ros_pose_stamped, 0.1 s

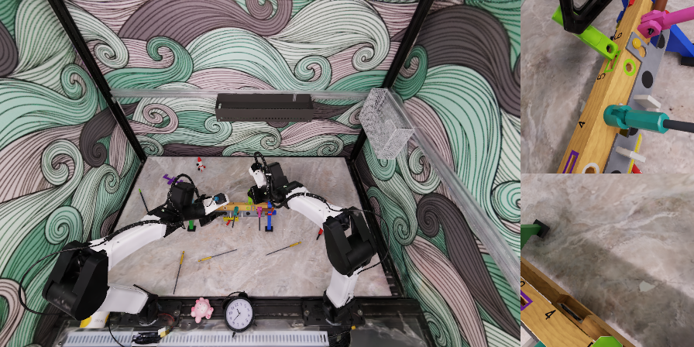R 395 -24 155, 43 59 -68, 54 -77 -33, 13. L 325 88 155, 46 -67 -58, -89 -34 -32, 38. Camera -134 -53 896, 65 -1 -76, 0 -100 1
right_pose: {position: {x: 0.3947, y: -0.0241, z: 0.1548}, orientation: {x: -0.891, y: -0.217, z: -0.303, w: 0.260}}
right_gripper: {position: 0.0128}
left_pose: {position: {x: 0.3251, y: 0.0875, z: 0.1552}, orientation: {x: 0.689, y: -0.561, z: 0.440, w: 0.127}}
left_gripper: {position: 0.0376}

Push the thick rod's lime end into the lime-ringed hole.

right_pose: {position: {x: 0.3985, y: -0.0185, z: 0.1634}, orientation: {x: -0.879, y: -0.231, z: -0.321, w: 0.267}}
right_gripper: {position: 0.0000}
left_pose: {position: {x: 0.3250, y: 0.0884, z: 0.1533}, orientation: {x: 0.693, y: -0.559, z: 0.436, w: 0.126}}
left_gripper: {position: 0.0378}
